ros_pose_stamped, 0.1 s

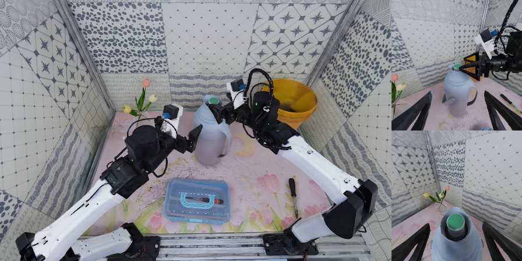R 403 -30 400, 76 64 -14, 64 -77 0, 86. L 277 90 423, 83 -55 -8, -55 -84 -1, 86. Camera -133 69 885, 63 -1 -77, -1 -100 0
right_pose: {position: {x: 0.4031, y: -0.0303, z: 0.4000}, orientation: {x: -0.711, y: -0.257, z: -0.615, w: 0.224}}
right_gripper: {position: 0.0857}
left_pose: {position: {x: 0.2774, y: 0.0897, z: 0.4233}, orientation: {x: 0.704, y: -0.213, z: 0.650, w: 0.192}}
left_gripper: {position: 0.0865}

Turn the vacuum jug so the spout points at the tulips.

right_pose: {position: {x: 0.4063, y: -0.0245, z: 0.4001}, orientation: {x: -0.710, y: -0.257, z: -0.615, w: 0.225}}
right_gripper: {position: 0.0872}
left_gripper: {position: 0.0872}
